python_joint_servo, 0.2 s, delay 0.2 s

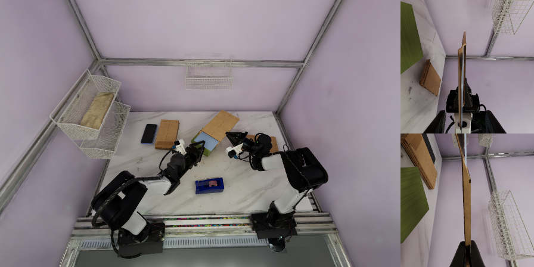R joints 8 98 33 68 -43 -86, 393 -134 194, 64 77 2, 3 -4 100, 5. L joints -42 90 31 57 1 -90, 323 8 205, 73 -68 -3, 3 -2 100, 44. Camera -115 77 875, 61 -8 -79, -9 -100 3
right.servo_j([0.133, 1.718, 0.571, 1.189, -0.747, -1.498])
right.gripper.move(0.005)
left.servo_j([-0.730, 1.570, 0.536, 1.003, 0.015, -1.568])
left.gripper.move(0.044)

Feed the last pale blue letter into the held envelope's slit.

right.servo_j([0.133, 1.718, 0.571, 1.184, -0.747, -1.498])
right.gripper.move(0.000)
left.servo_j([-0.733, 1.495, 0.463, 0.992, 0.002, -1.560])
